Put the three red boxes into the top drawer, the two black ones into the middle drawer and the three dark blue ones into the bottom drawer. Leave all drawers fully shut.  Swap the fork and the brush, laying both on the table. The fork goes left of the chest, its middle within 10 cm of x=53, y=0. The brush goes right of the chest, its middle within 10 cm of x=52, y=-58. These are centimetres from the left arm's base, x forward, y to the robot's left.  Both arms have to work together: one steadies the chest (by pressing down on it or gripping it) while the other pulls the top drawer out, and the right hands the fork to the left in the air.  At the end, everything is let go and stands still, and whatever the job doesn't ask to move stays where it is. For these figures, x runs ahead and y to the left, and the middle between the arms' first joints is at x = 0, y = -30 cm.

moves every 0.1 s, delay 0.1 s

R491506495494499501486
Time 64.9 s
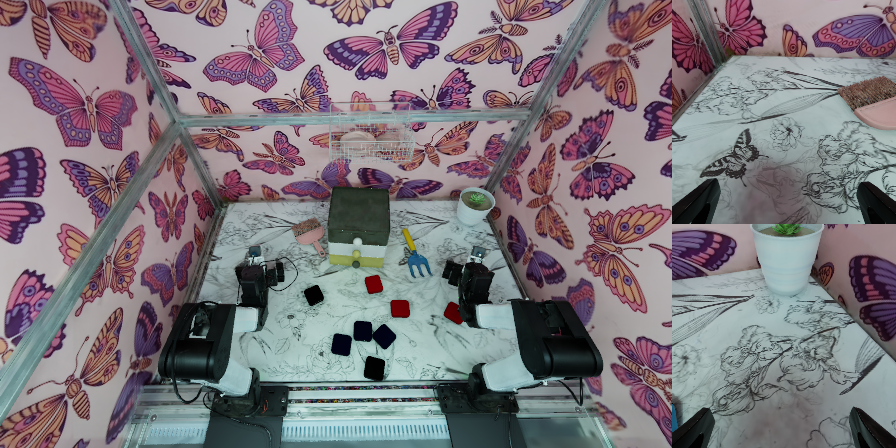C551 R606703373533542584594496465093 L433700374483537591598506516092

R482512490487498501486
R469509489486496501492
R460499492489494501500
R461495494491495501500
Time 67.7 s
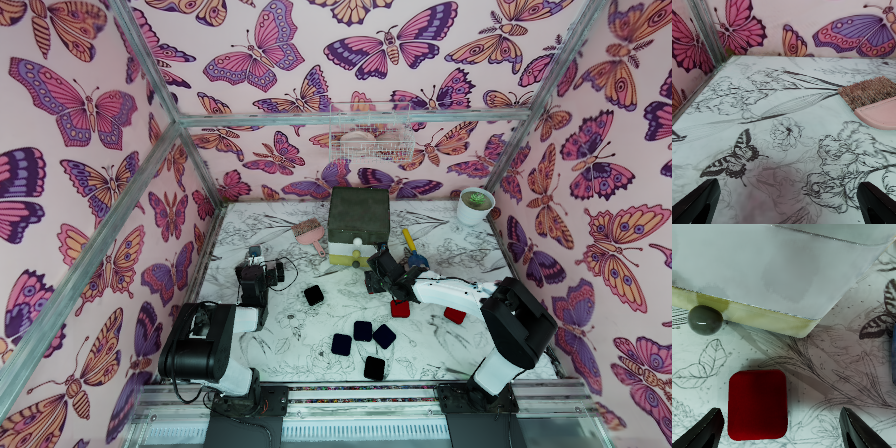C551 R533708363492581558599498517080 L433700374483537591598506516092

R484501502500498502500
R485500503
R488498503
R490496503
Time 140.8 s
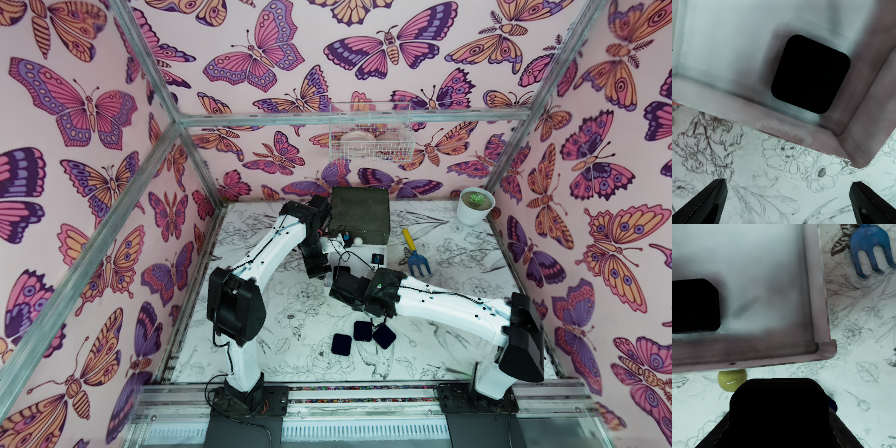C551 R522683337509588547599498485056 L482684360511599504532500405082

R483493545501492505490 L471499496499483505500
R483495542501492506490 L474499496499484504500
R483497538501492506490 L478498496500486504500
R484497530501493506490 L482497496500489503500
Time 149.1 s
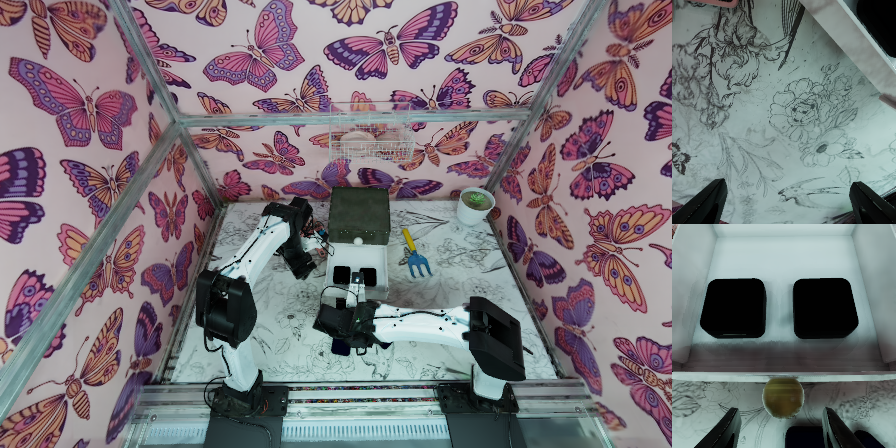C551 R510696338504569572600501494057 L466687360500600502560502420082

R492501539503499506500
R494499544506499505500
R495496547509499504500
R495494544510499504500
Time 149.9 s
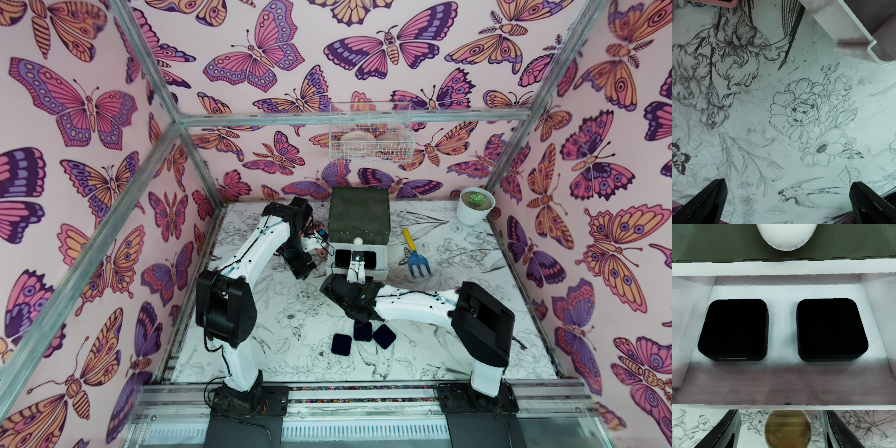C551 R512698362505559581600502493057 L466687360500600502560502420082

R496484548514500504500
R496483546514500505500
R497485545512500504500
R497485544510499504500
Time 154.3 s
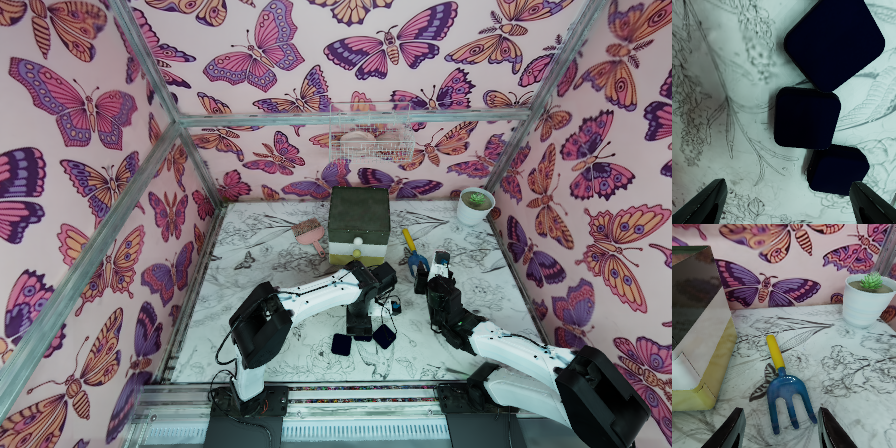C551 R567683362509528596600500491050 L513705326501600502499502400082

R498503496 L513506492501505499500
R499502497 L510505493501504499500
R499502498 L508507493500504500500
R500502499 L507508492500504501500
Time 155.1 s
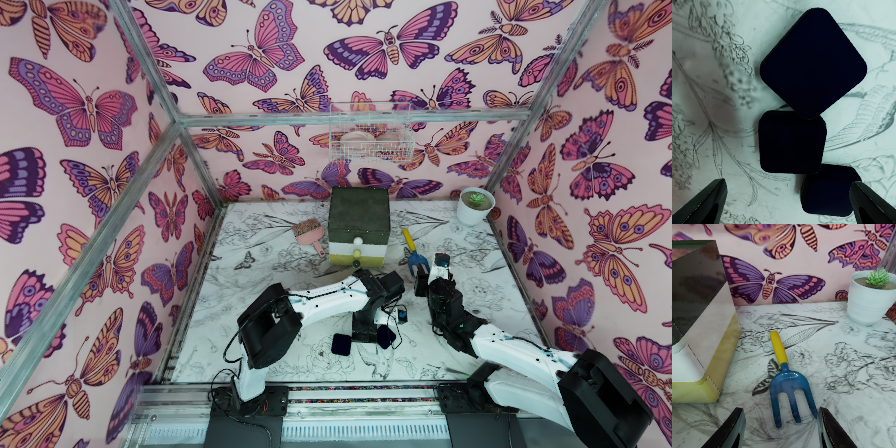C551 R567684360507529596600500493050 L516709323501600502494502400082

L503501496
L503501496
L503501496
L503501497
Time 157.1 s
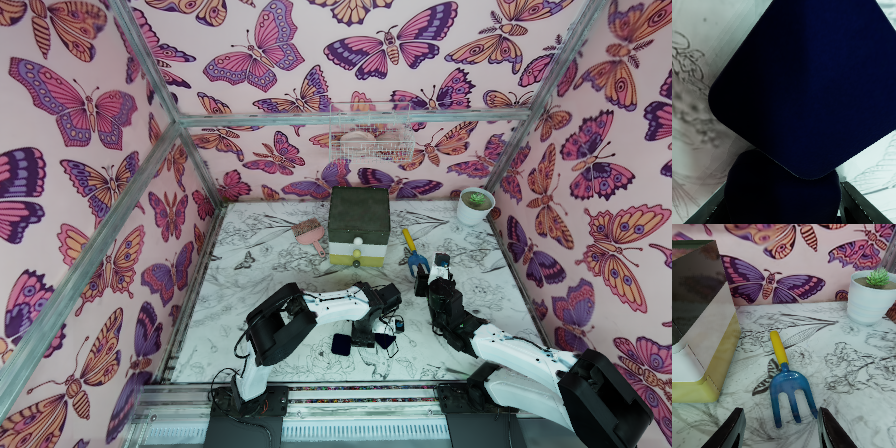C551 R567684360507529596600500493050 L516722321501600501492501400058

L498502504500499501460
L496502500500499502460
L494502496499500503460
L493487497499500503490
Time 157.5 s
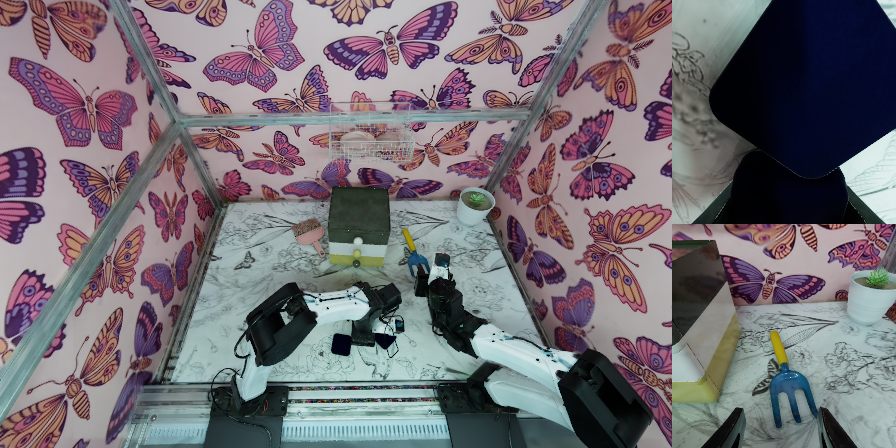C551 R567684360507529596600500493050 L516722321501600501492501400058

L491472499499499503490
L491464500499499503490
L493453511503499499490
L493446520506499496490
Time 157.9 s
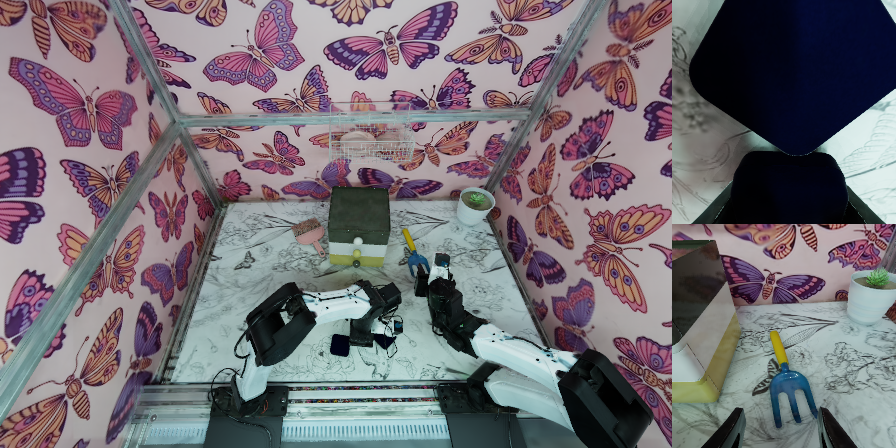C551 R567684360507529596600500493050 L514718320497600499491498400058

L492447523508500495490
R500498501501500500500 L483455531509499496490
R501497501502501501500 L474466535509499497490
R501496502 L472474533509499498490
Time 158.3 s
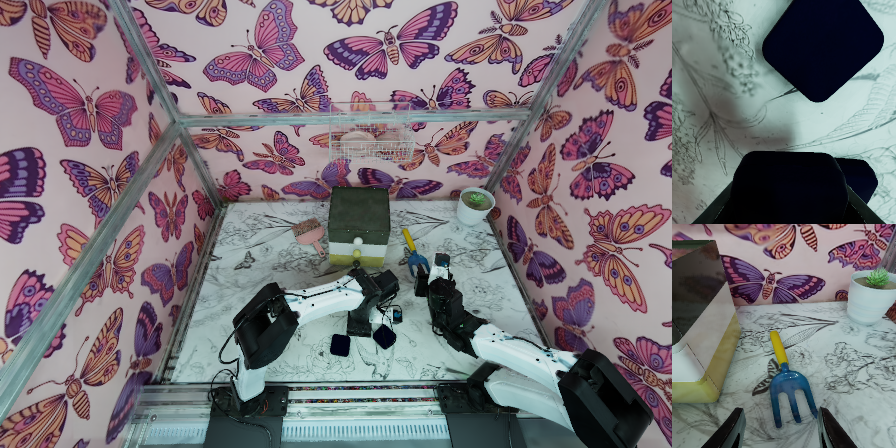C551 R567684360507529596600500493050 L511708327500600504491504400058

R492497504503502502500 L471475534509499498490
R482499506504502504500 L472474534510500498490
R478499508504503504500 L476474533510501498490
R470502508504502505500 L476472537511501498490
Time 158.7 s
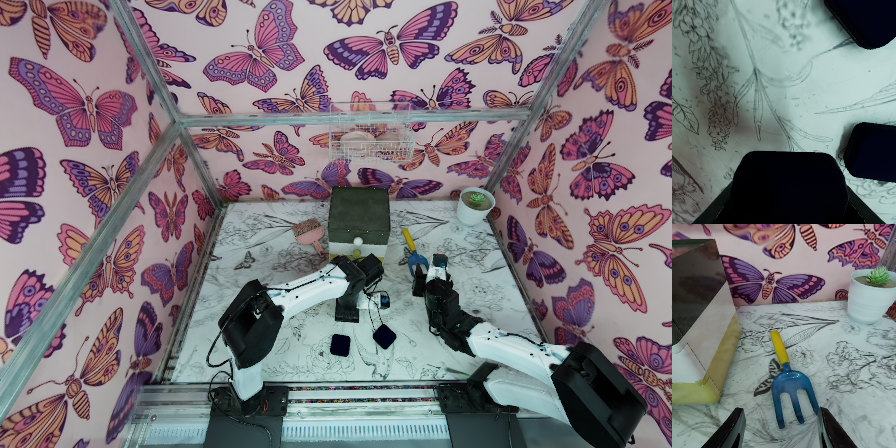C551 R563687361507529595600500492050 L503703336501599510493510401058

R467503507505503505500 L478471539512501497490
R466508506504502504500 L480470541512501497490
R465512505503503503500 L479467542513500496490
R466512505503503503500 L479464542514501496490
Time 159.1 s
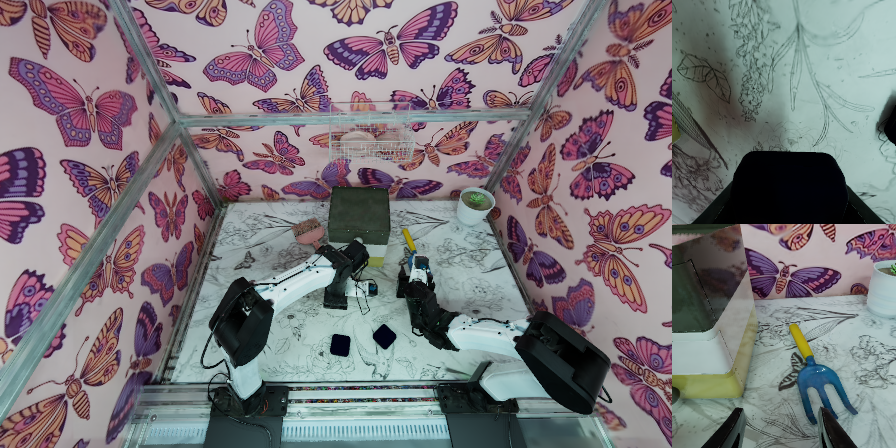C551 R552692362506529595600501493050 L495701345500599515492515401058

R465511504503503503500 L479462540514501496490
R465514503502503502500 L478463538513502497490
R465516503502503501500 L478466536513503497490
R466517502 L479469532512503498490
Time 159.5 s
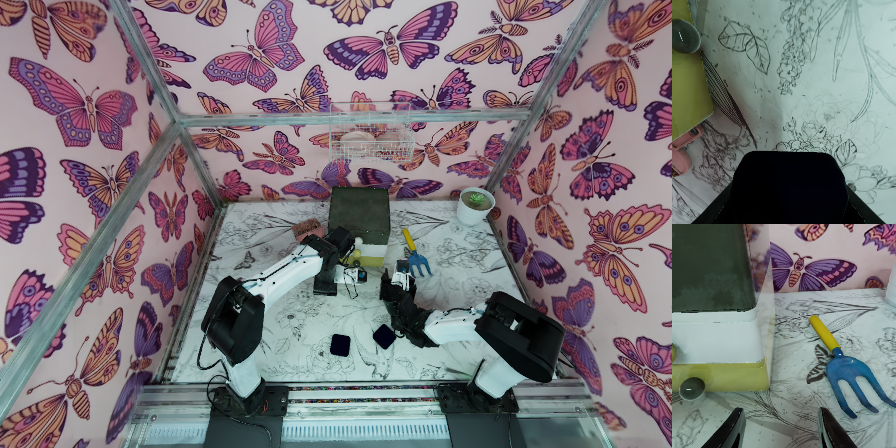C551 R540697363506529596600501493050 L488697355500598521492521403058

R467520501500502500500 L476467534512502498490
R467521501500502499500 L474464538513501497490
R469521501499502498500 L474462541514500497490
R469524500499502497500 L482466531512499497490
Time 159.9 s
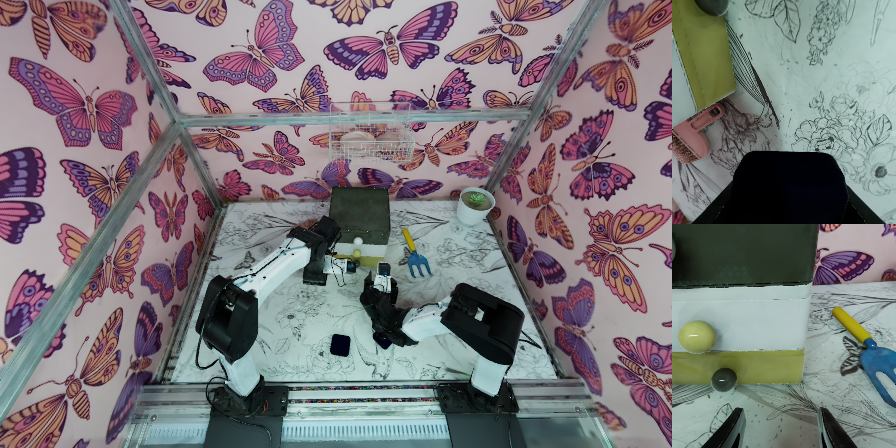C551 R528703364506528596600502493050 L479693363500597526491526404058

R472524500499501497500 L491471520510500497490
R475522500499501497500 L496476512508500497490
R484518499499501497500 L497478510507499497490
R489515503499502497500 L499478509507499497490
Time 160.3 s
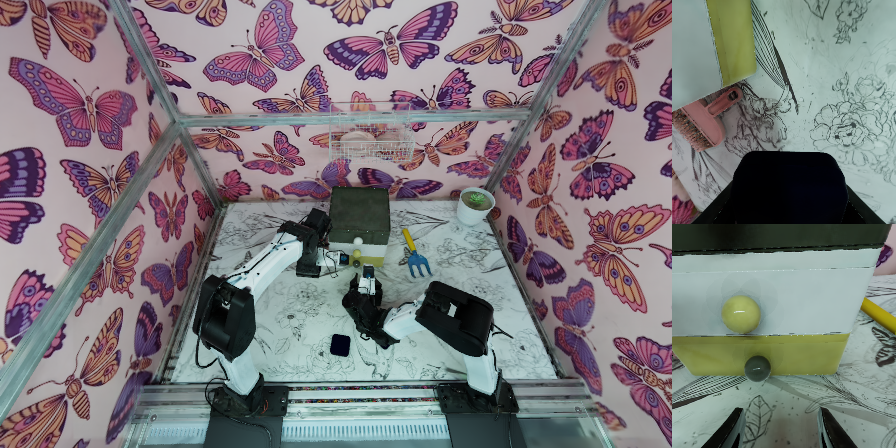C551 R519708365505529596600503494050 L477692366500596528490528404059

R492515505499501497500 L500478509507499497490
R492516507499501497500 L500478509507499497490
R494516506499501496500 L500478509507498497490
R495514506499501496500 L499479508507498497490
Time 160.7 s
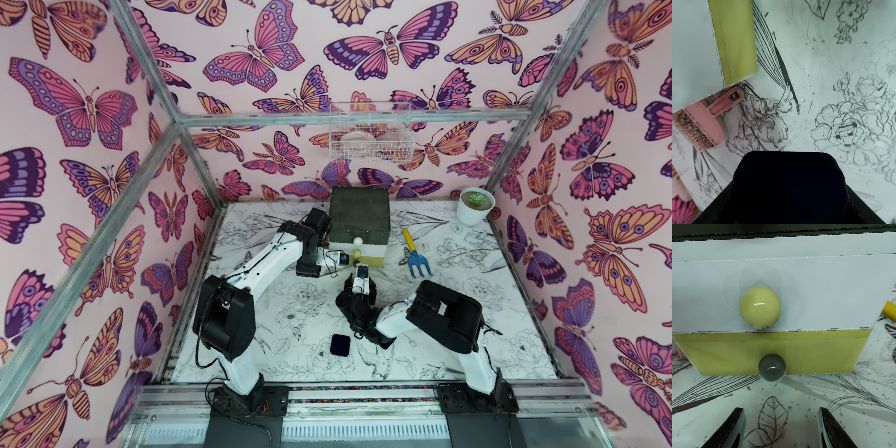C551 R515710366506529596600503493050 L477690367501596529490529405059

R496512506499501497500 L499484506505499498490
R496512506499500497500 L498492504503499499490
R496513506499500497500 L498499503
R497514505499500496500 L499503501
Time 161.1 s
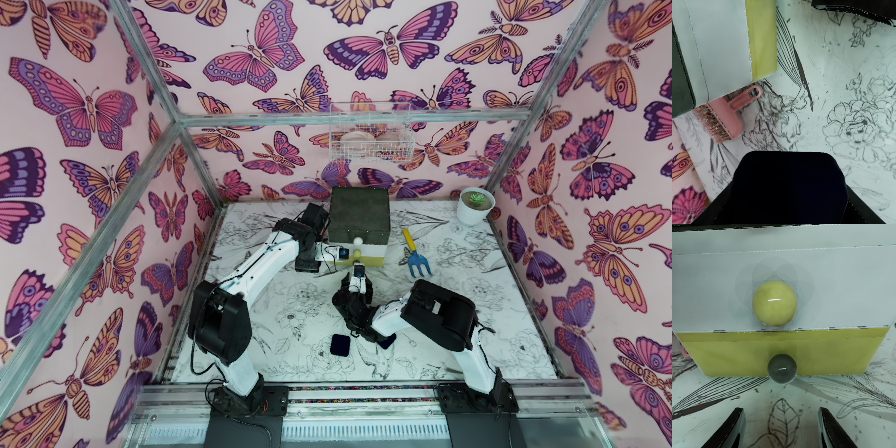C551 R513711368506528596600503493050 L477686368503594534492534406059

R499512504499500496500 L499503500
R501510503499500497500 L500503500
R501508503499500497500 L500503500
R501508503499500497500 L500503500
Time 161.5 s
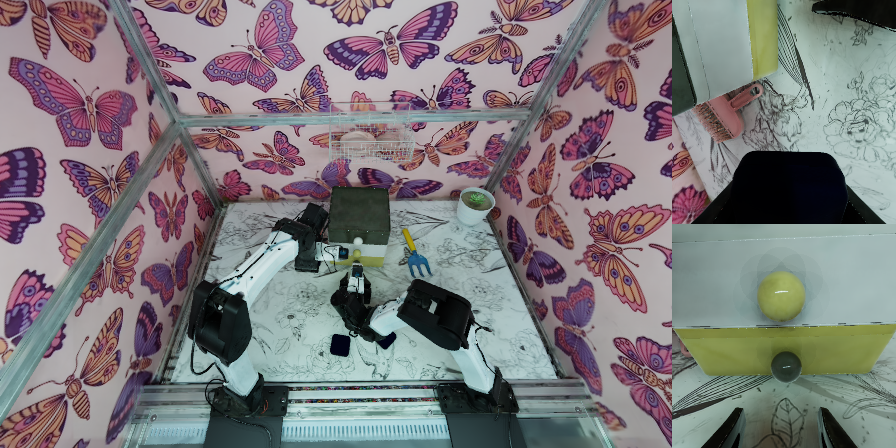C551 R513712368506528596600503493050 L477685368503594534492535407059

R501508502499500497500 L500503500
R501508501 L500503499
R501506501 L500503499
R500502501 L500503499
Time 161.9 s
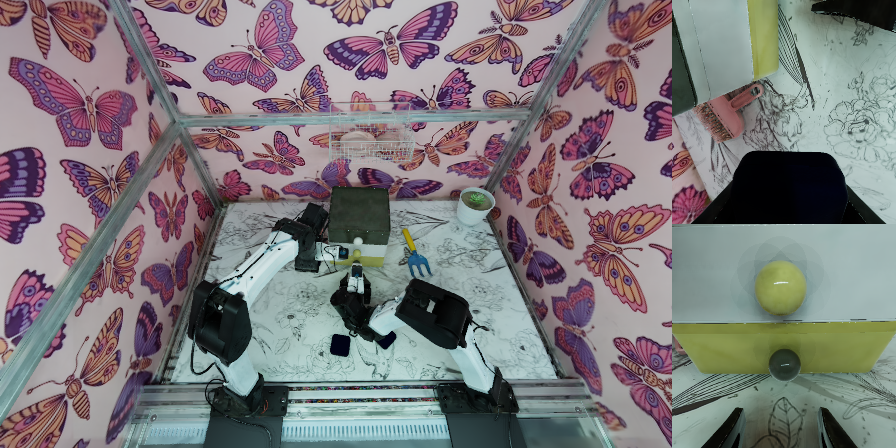C551 R513714369507529595600500493050 L477685368503594535492535407059

L500503499
L500503499
L500503499
L500503499
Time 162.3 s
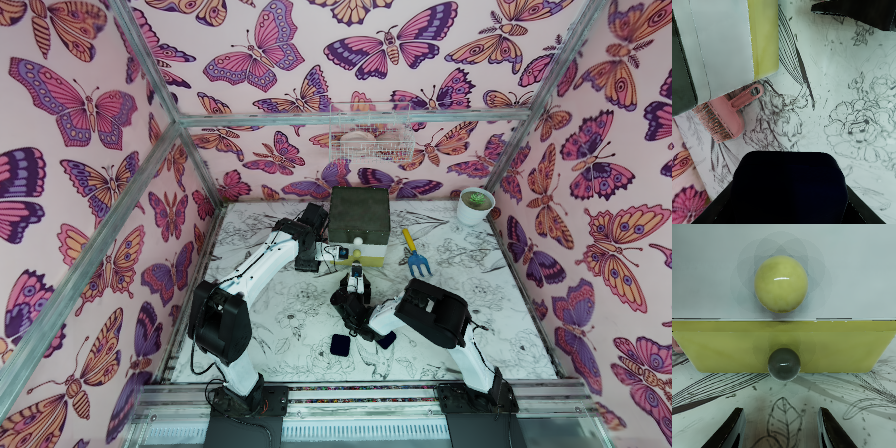C551 R513714369507529595600500493050 L477685368503594535492535407059

L500503499
R498499508501499501500 L500503499
R496499517501498502500 L500503499
R499500527 L500503499
R502501532500499500500 L500503499
R503502526 L500503499
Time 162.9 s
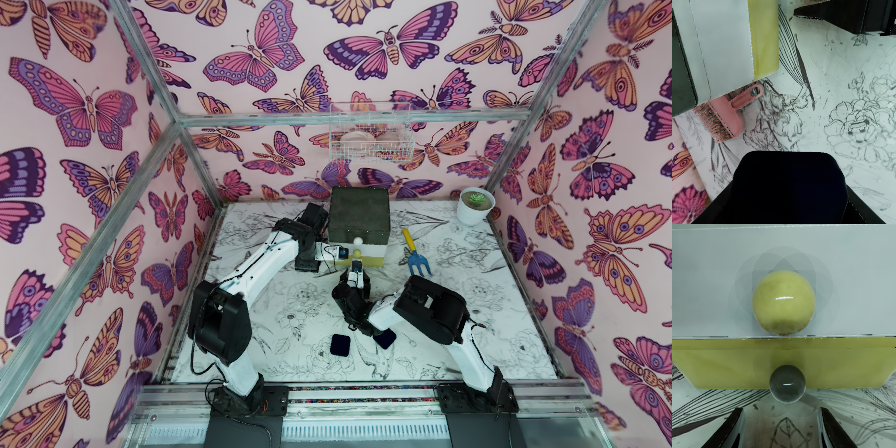C551 R513714376507528596600502492050 L477686368503594534492535407059

R502503518499499498500 L500502499
R500503508499499498460
R499503503499499499460
R498503500499499499467
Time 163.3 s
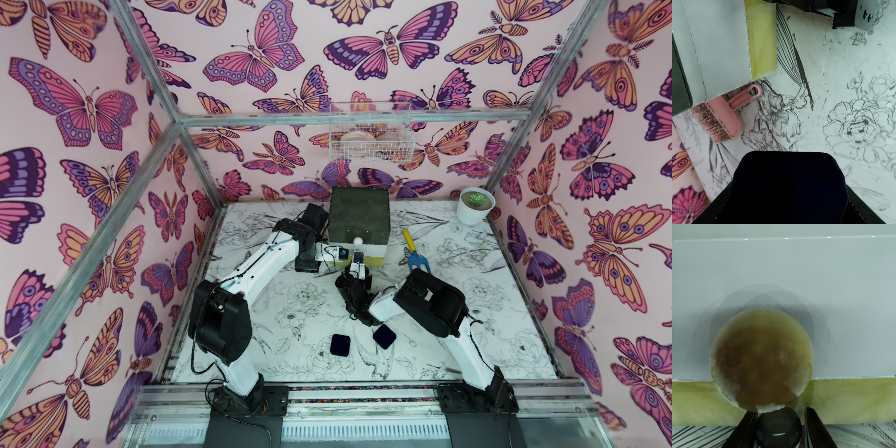C551 R514713381507528596600501492029 L477686368503594534492534406059

R499503499499499499471
R500504499499499498471
R500505498498499498471
R506512486494500494490
R512519474490501490490
R513519475490501490490
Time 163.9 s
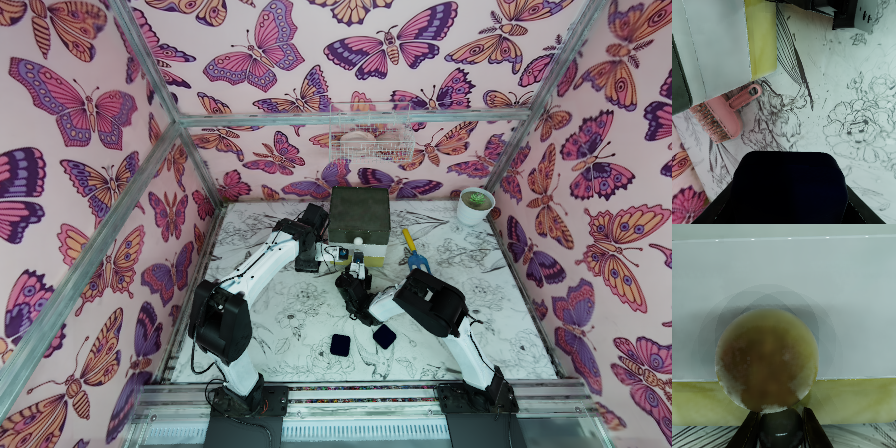C551 R514713381507529596600501492029 L477686368503594534492534406059

R515521462485501489490
R515522452480501489490
R516522447477501489490
R516519442475501490490
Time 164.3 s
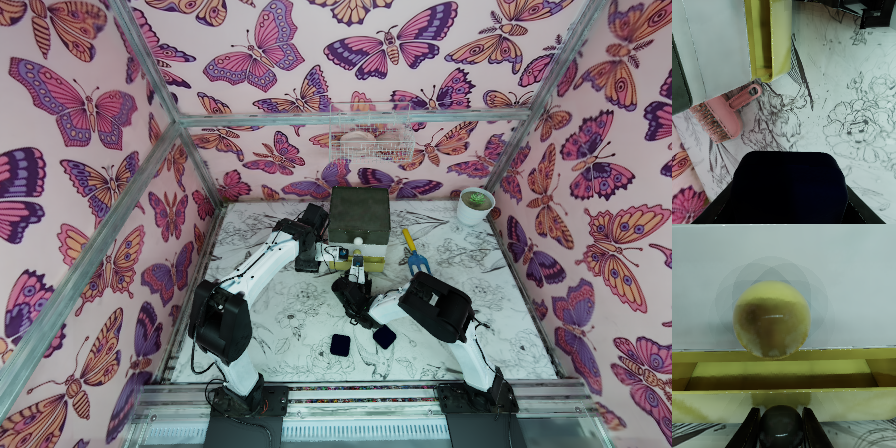C551 R514714373508538592600500491029 L477686368503594534492534406059

R515515440475501492490
R514512445476501493490
R514511445476502494490
R514509444476502496490
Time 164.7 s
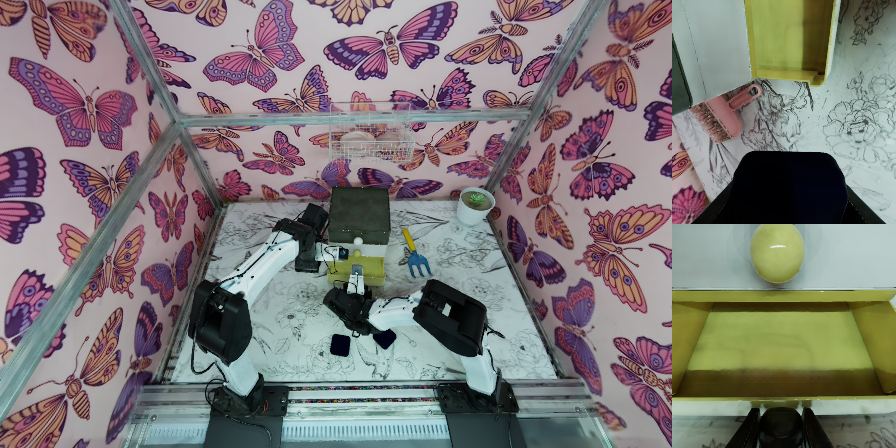C551 R513714359508552585600498492029 L477686368503594534492534406059

R514507448478502497490
R510505449481501499490
R506502451483501502490
R505502458488501502490
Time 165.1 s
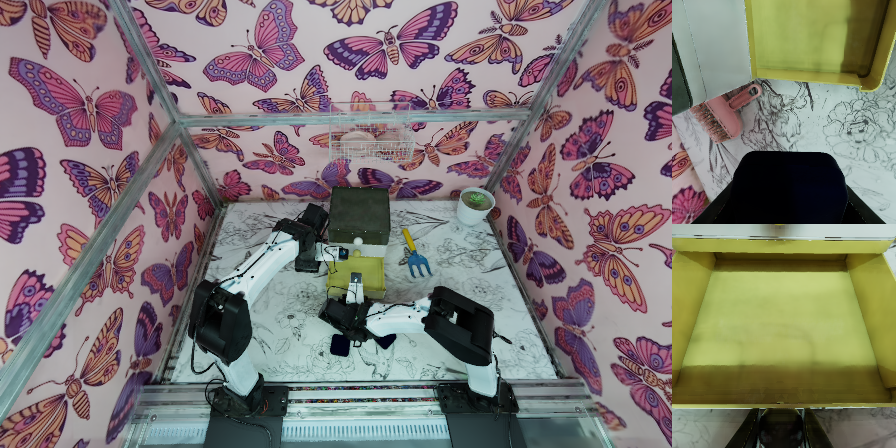C551 R512714348507563577600498492029 L477686368503594534492534406059

R504502465492501503490
R504501476495501502490
R503501482495500502490
R504501486496500502521
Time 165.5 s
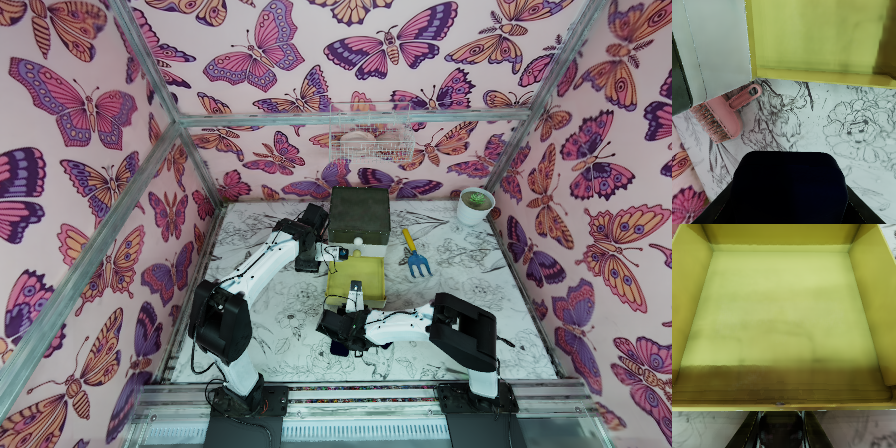C551 R511714342507566575600498492029 L477686368503594534492534406059

R504501488496500502521
R504501488496500502519
R506498491
R507497493
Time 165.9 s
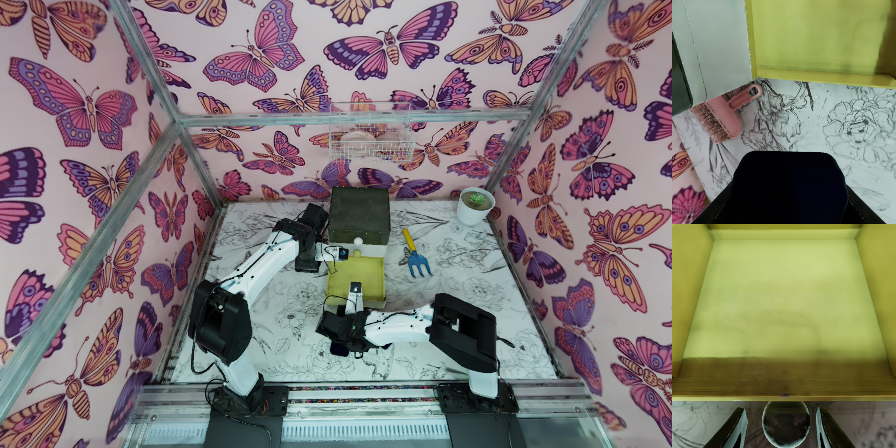C551 R511716340505569572600500493048 L477686368503594534492534406059

R506495494
R505496499499501499500
R505500503499501497500
R504490496499501497500
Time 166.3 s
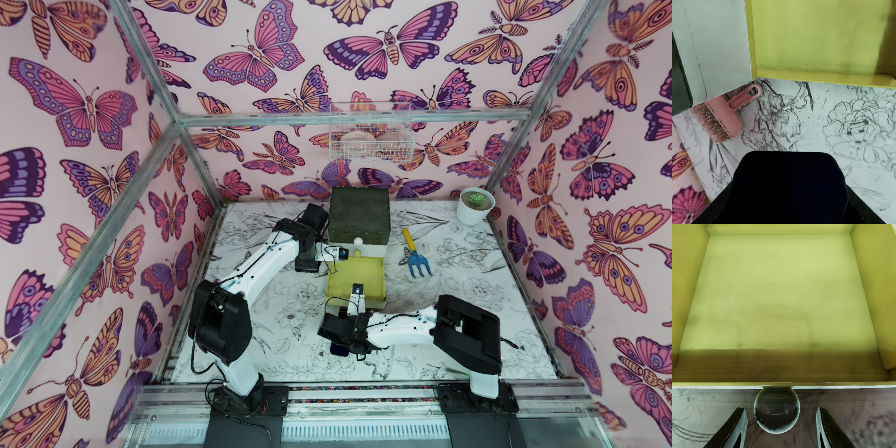C551 R512715338506569572600500492048 L477686368503594534492534406059

R502478489
R504476482496493498500
R505478477493485498500
R512487482490482497500
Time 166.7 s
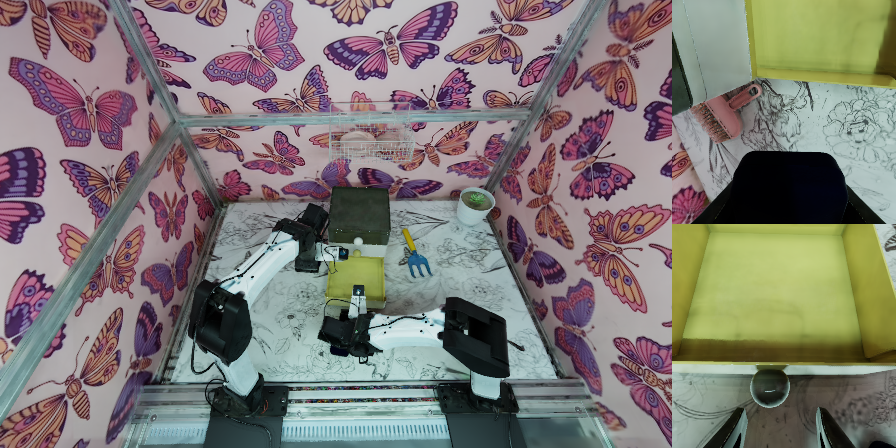C551 R513709333503572570600499497049 L477686368503594534492534406059

R517497487488480494500
R518503487486478492500
R520505486485477490500
R520503486484477491534
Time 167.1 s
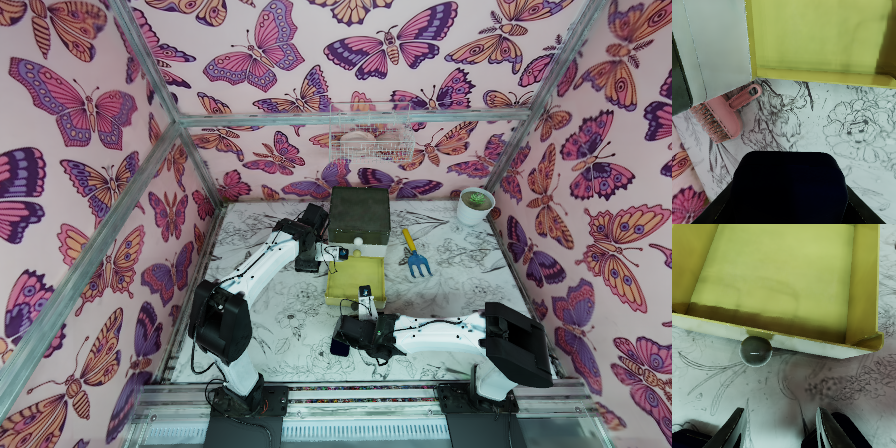C551 R520707328494580560599495516049 L477686368503594534492534406059

R519503484484476491534
R521504483484476490519
R521504481484475490500
R521504481483475491500
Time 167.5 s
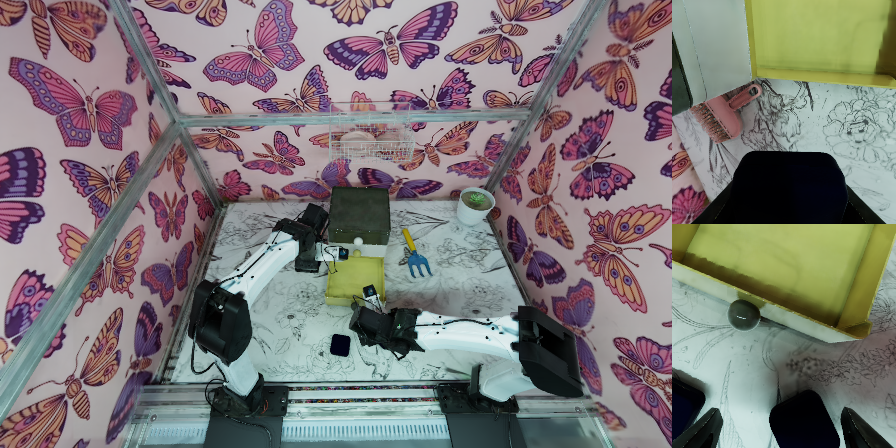C551 R526706324489588545593493536082 L477686368503594534492534406059

R521503481483476491500
R515504485487481493500
R507501489489481496500
R500497493490479499500
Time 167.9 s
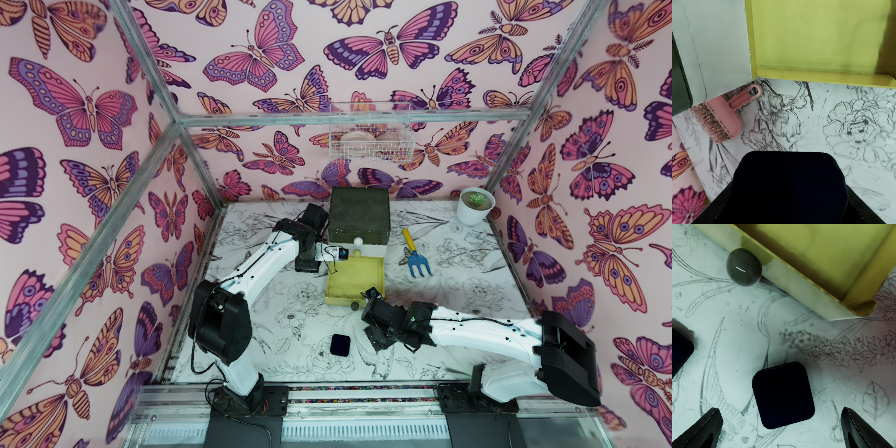C551 R531706319487594531584494553082 L477686368503594534492534406059

R499499496492483500500
R498501498494487501500
R497504499496490502500
R499506501497493501500
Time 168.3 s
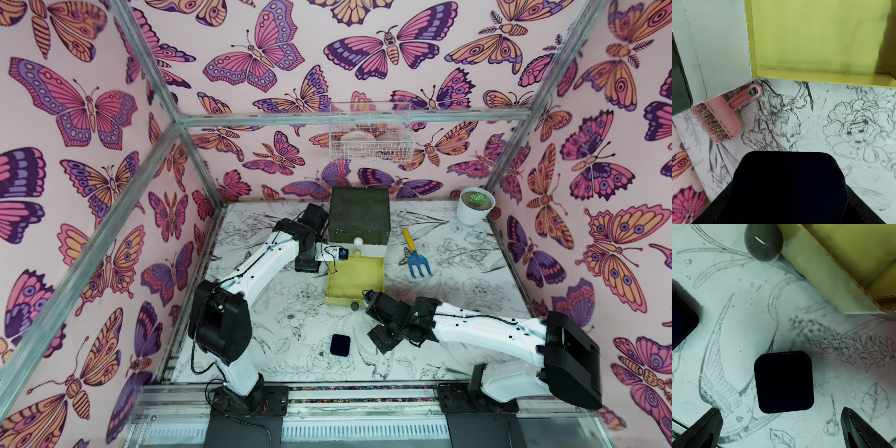C551 R532706318484596522577498563082 L477686368503594534492534406059

R500509501497494501500
R500509502498495501500
R498507503498496501500
R497505503499496501500
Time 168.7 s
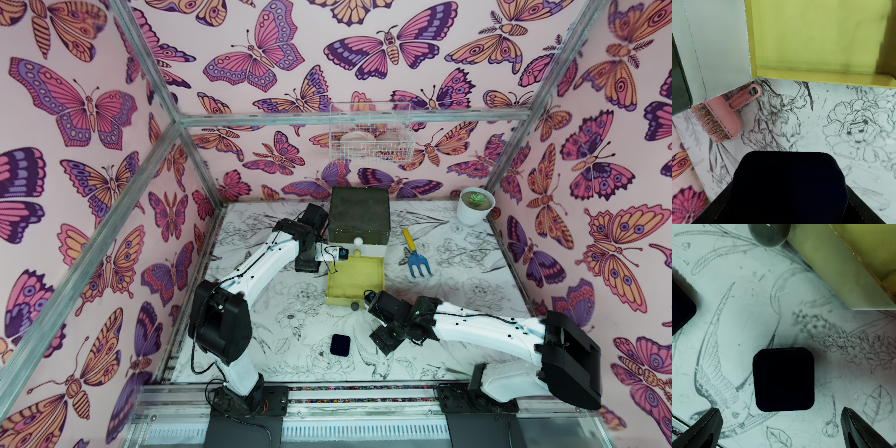C551 R534708317484597519575499566082 L477686368503594534492534406059

R496503504500497502500
R496503504
R497503504
R497502504
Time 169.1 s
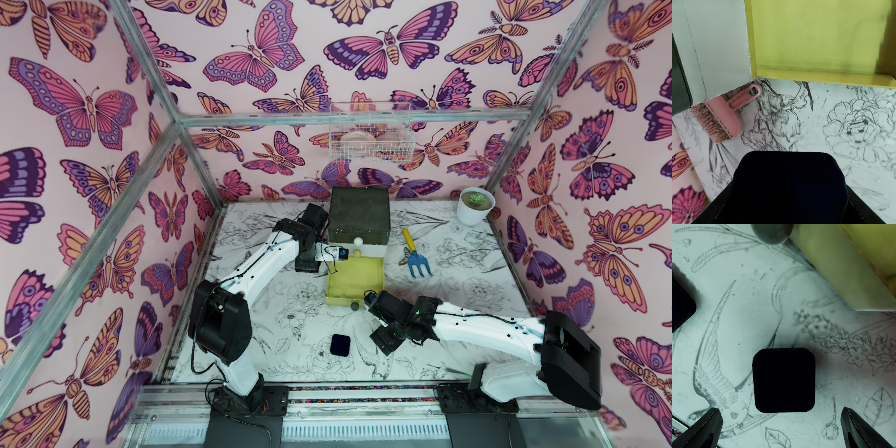C551 R533709317483597519574500567082 L477686368503594534492534406059

R497502503
R498502501
R499503500
R500503500
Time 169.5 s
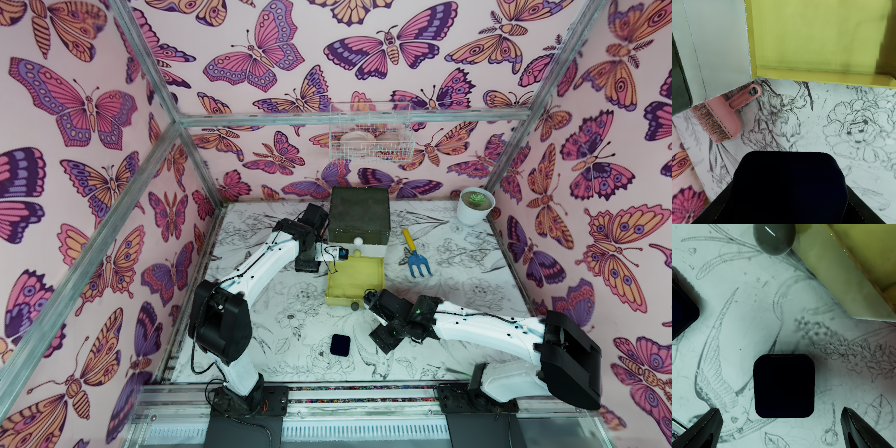C551 R532708318482596520573500568082 L477686368503594534492534406059

R501503500
R501502500
hold
hold
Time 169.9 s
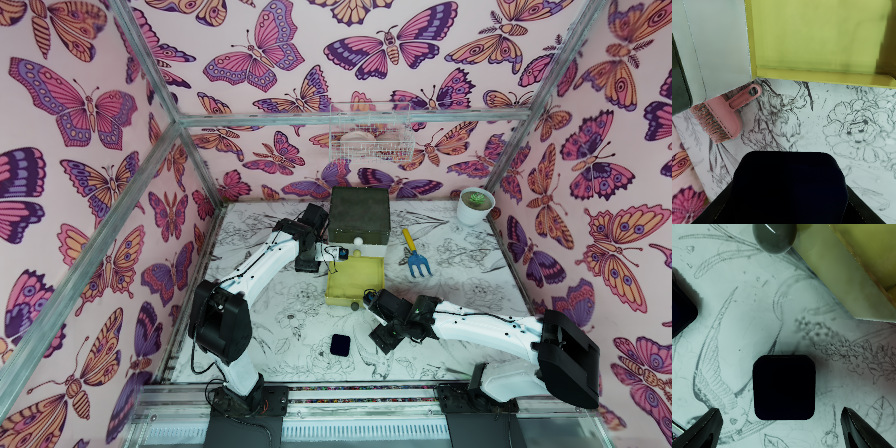C551 R532709318482597519573500568082 L477686368503594534492534406059

hold
R496510503501500501500 L510505496498499501490
R491520506502500503500 L520510491496499502490
R493528505 L532511488497500502490
R496528503501500502500 L543508487498502501490
R496523503 L544500490500502500490
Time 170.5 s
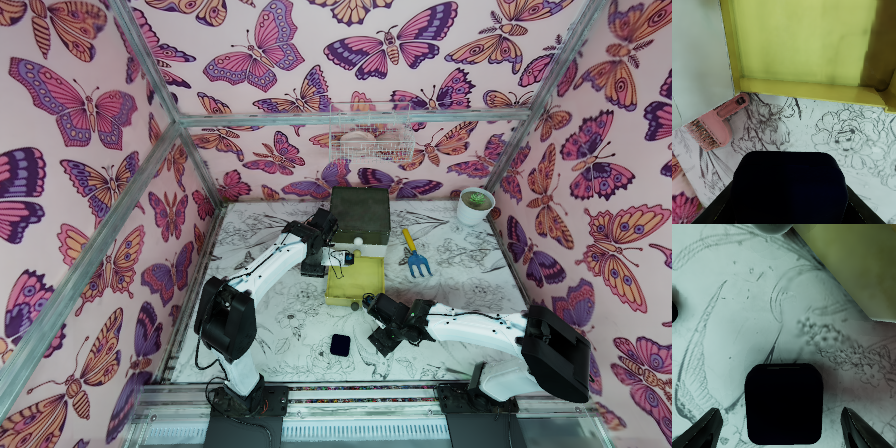C551 R533718318484597518573500568082 L484691364500596529490529405059

R496515503501500502500 L544495494502501499490
R498510502501500501500 L544495495502501499490
R499507501500500500500 L544498493501502499490
R501506499500500499460 L545502497
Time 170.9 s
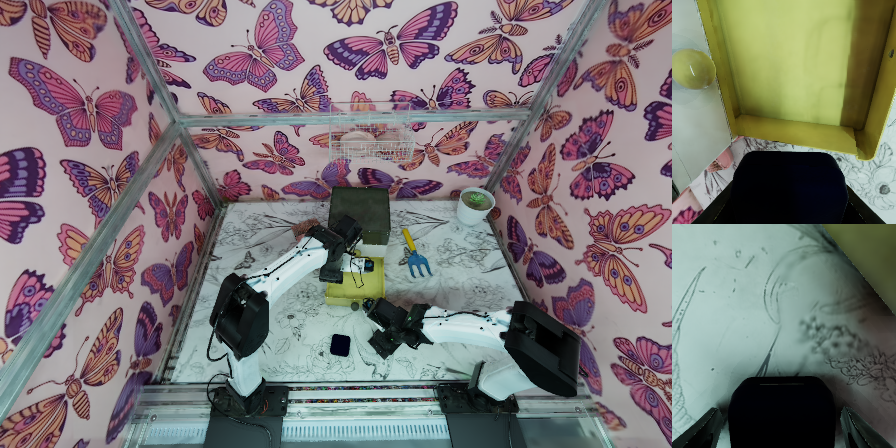C551 R533722318483597518574500568082 L498691360502595530486530406059

R503506498499500498460 L545504502501499498490
R505506497499500497460 L545505506502498498490
R506506496498499497460 L543507513503496498490
R506506496498499497460 L542507518503496498490
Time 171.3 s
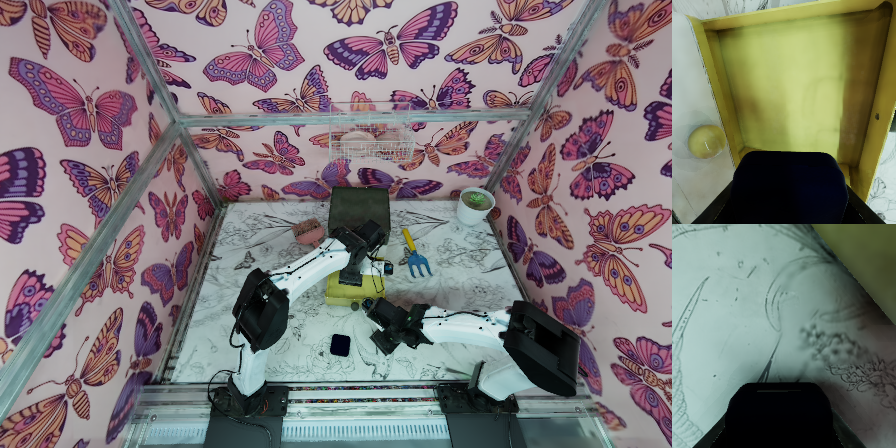C551 R532722319482596519573500568058 L512693361503595530486530406059

R505506496498500497460 L538507520503496498490
R507504495498500497490 L533513521503495498490
R508503495498500497490 L530519520502495499490
R508502494498500497490 L523517515501496499490
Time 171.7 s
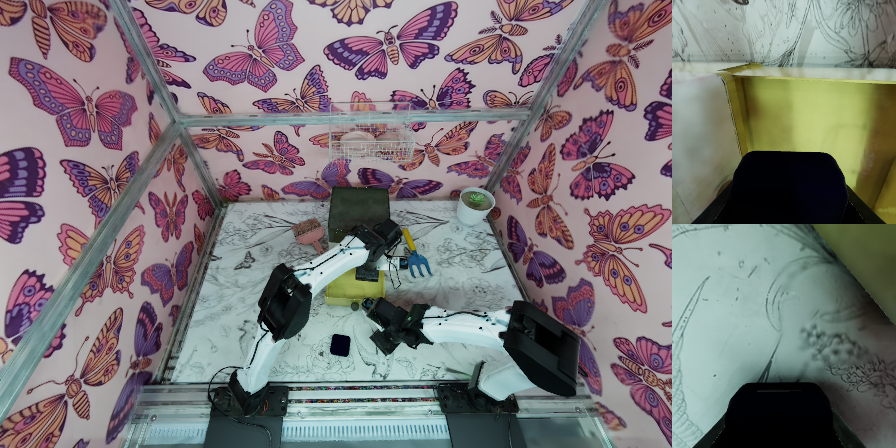C551 R532722319482596519573500568058 L523698368503595532491532406059

R512492492497500495490 L515510509501497499490
R515484491496500493490 L507502504
R514481491496500493490 L506495503
R506476496498500497490 L506494503
